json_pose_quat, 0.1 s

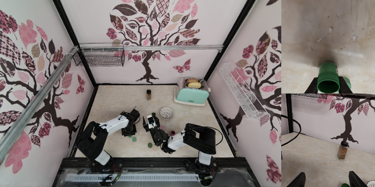R 274 28 164, 95 31 3, 30 -94 16, 66. L 197 166 34, -1 0 -100, 20 -98 -1, 29. Camera -124 72 885, 65 1 -76, 0 -100 -2
{"right": {"position": [0.274, 0.028, 0.164], "rotation": [0.055, -0.677, -0.165, -0.715], "gripper": 0.066}, "left": {"position": [0.197, 0.166, 0.034], "rotation": [0.002, -0.995, -0.100, 0.005], "gripper": 0.029}}

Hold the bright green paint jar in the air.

{"right": {"position": [0.274, 0.025, 0.164], "rotation": [0.059, -0.676, -0.168, -0.715], "gripper": 0.064}, "left": {"position": [0.197, 0.167, 0.042], "rotation": [0.001, -0.995, -0.102, 0.005], "gripper": 0.022}}
